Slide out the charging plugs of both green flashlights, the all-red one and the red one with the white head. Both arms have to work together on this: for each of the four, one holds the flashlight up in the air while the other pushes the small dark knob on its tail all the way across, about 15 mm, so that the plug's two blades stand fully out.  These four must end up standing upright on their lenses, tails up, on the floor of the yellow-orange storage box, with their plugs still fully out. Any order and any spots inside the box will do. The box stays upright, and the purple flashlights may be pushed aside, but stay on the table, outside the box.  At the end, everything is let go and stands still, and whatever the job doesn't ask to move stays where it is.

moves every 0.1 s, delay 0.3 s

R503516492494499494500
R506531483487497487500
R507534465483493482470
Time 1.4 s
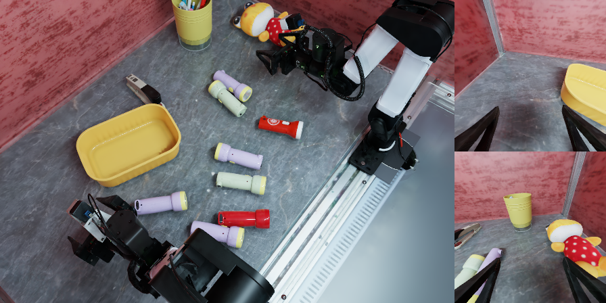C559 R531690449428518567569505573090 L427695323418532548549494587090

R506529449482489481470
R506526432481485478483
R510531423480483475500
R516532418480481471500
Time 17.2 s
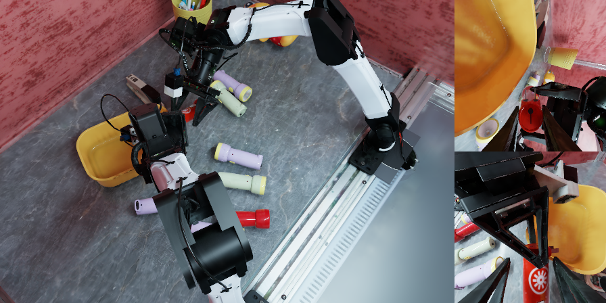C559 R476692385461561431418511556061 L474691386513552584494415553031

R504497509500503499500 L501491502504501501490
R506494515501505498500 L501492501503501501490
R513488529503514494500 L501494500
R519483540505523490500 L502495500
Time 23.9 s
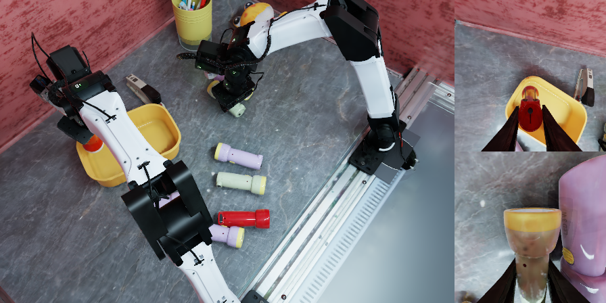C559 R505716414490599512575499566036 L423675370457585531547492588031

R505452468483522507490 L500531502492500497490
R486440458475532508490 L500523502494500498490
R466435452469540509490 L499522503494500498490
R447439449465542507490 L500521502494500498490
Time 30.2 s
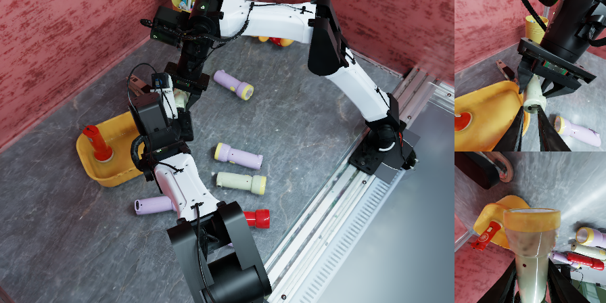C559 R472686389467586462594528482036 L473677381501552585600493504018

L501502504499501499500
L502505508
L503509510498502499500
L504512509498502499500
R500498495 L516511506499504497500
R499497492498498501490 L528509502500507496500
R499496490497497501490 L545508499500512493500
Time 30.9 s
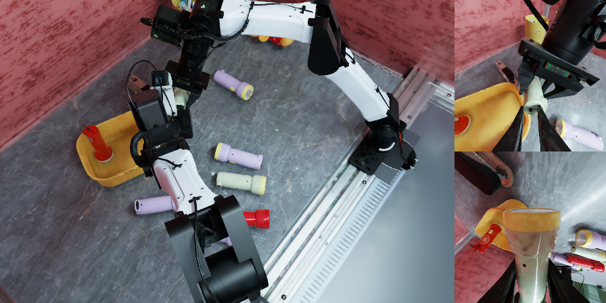C559 R472687391467587464594528481036 L473677383501553585600492503018

R498495490497497502490 L558507496500517490500
R496494488496497503490 L564506493500519489500
R490493488497498505490 L571505492500521487500
R487492489497498507490 L563504492499520488500
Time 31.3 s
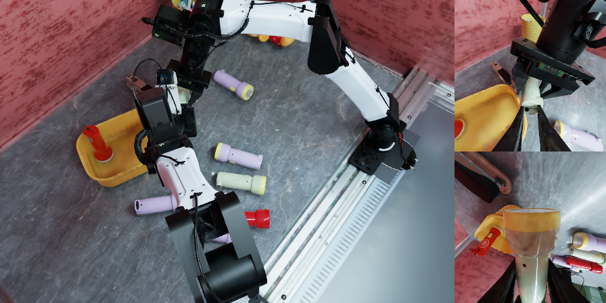C559 R474688393469589466595525481036 L476678385503552585600492501017

R484491489497498508490 L552504493499517488500
R481489490497498510490 L529502494499511492500
R480489490497498510490 L511500495500505495500
R480489490497498510490 L499496492500502497506
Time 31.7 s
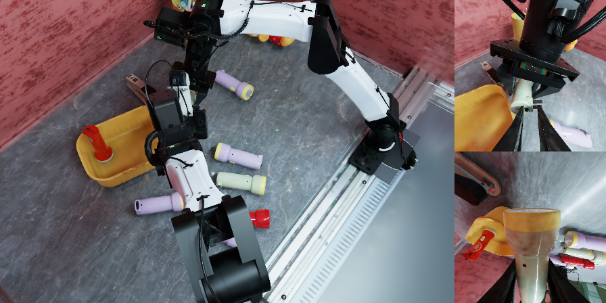C559 R477689392474590465596520481036 L482679384508552585600491496018

R481489490497498510490 L487493490500498498506
R485490491497498508490 L489490485499498499511
R494493493497499504490 L494489481499499499508
R501496495 L497492484499493490530
R505500500 L495495488499485482526
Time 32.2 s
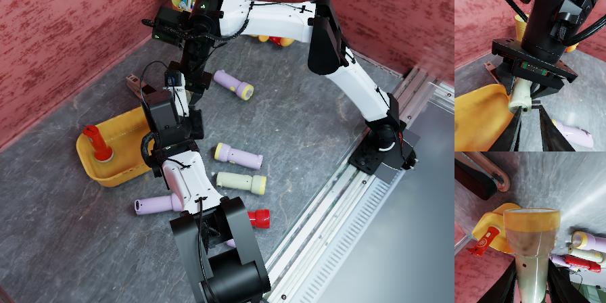C559 R473688391468588464595527482036 L479678383506551586600491498025

R507502505502501496490 L495499492499476471514
R508503507503501496490 L494503492499468463500
R507503507503501497490 L494504492501463457500
R505505508503501498490 L495503491503460453500
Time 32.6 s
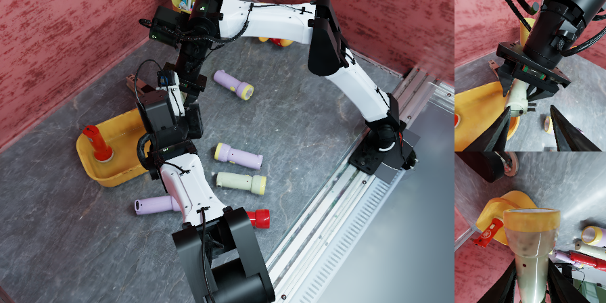C559 R471686388465584460593531482036 L478674381505551586598483505055

R503505508503501498490 L496499492506458452500
R503505508503501499490 L495493493509457452500
R502504508503501499490 L494490493512457453500
R501504507 L494491492513458454500
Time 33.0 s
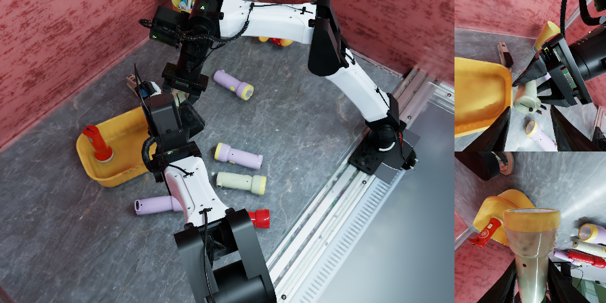C559 R472685387466585459594529482036 L476677380495553585578449536056

R500501505 L495493491513463459500
R500500503 L497494491512468464500
R500500502 L498494491510477473500
R499498502 L499495492508483481500
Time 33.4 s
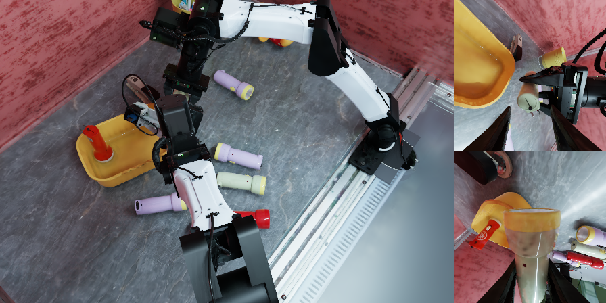C559 R472686388467586461594528483036 L476676380485551584531421553056

R498497501 L498496493506489489500
R498497501 L499496493504493494500
R498497501 L499496493503496496500
R499497501 L500497493502497498500
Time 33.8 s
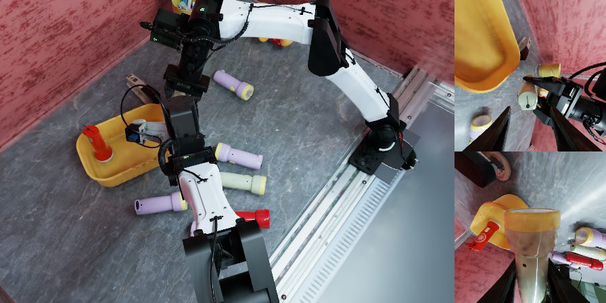C559 R473687388468587462595527483036 L476676379479550584499414551056

R499497501 L500497494502497499500
R499497500 L500497495
L500498498
hold
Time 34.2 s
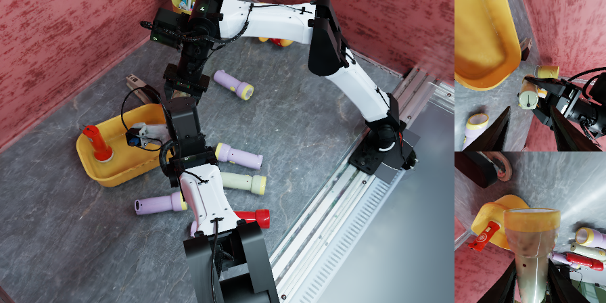C559 R473687389467587462594528483036 L476675378478549584494413549056

hold
hold
hold
hold
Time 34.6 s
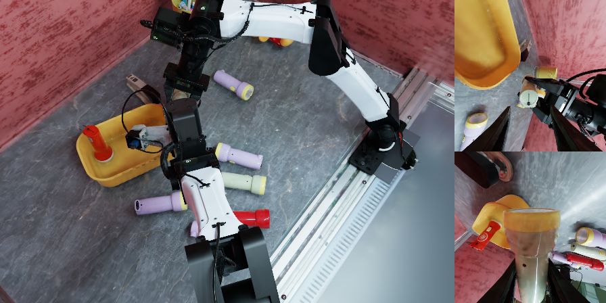C559 R472686389467586462594528483036 L475674377476548584493412548056

hold
R501502499
R501502499
R501502499 L499504506499501500500
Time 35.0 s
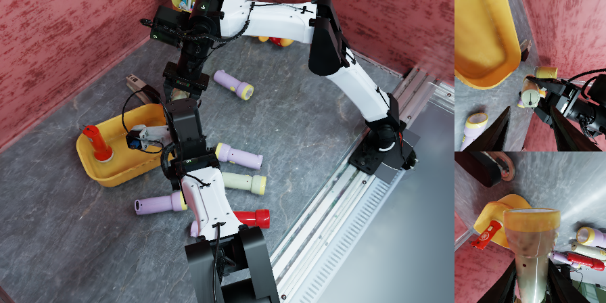C559 R472686389466586462594529483036 L476675377476548584493412548056

R501502499 L498507513498502500500
R501502499 L496511520497502500500
R501502499 L494514526496502500500
R501502499 L494511525497502500500
R501502500 L495509522
R501502500 L497505515
R501502500 L498503510
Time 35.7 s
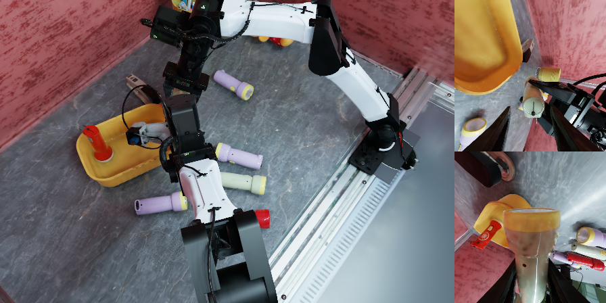C559 R472686389466586462594529483036 L474678382477551583492414550056

R501502499 L498500507
R501502499 L499499507
R501502500 L499500507500501501460
L499500507500501501460
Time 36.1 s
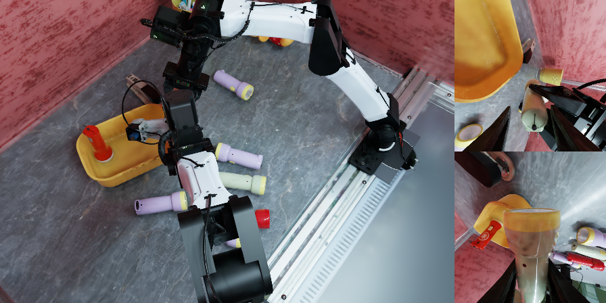C559 R472686389466586462594529483036 L474680384477552582492415551056

L499501506499501500462
L499502503499501500466
L499502501499500500466
R500501497 L499502499499500500466
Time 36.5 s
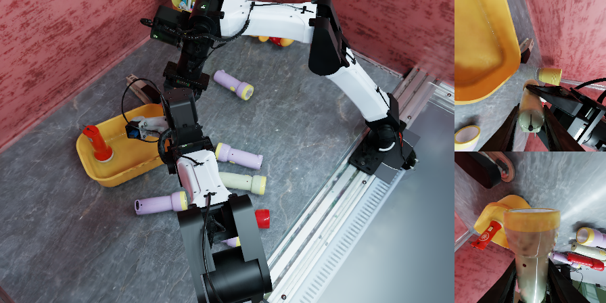C559 R472686389466586462594529482036 L474679386477551583493414551035

R500501497
R500501497
R500501497500499499526
R500500497500499499526
R500500497500500500524
L500498501
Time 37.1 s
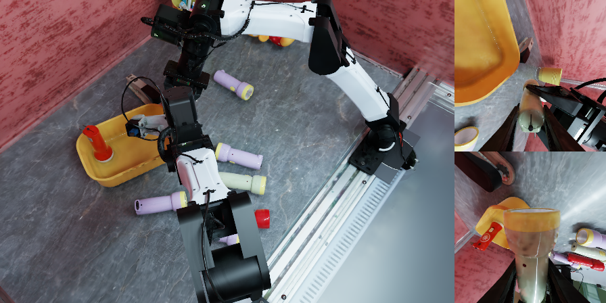C559 R472686390466586462594529482037 L474679386478551583493414551035

R498500504 L500495501
R498500505 L500495502
R499500505 L500495502
R501495507501501501500 L500494502
